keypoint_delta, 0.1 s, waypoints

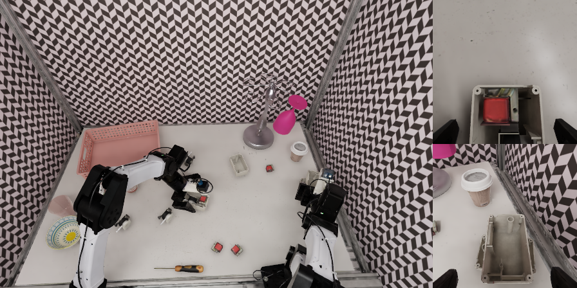R 357 763 442, 25 48 84, 96 0 -29, 88. L -74 840 436, 59 79 -19, -31 0 -95, 88. Camera 874, 0 76 65, 100 0 0

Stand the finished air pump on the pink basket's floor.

R504516505498499502506497498 L500500501517501558479501442
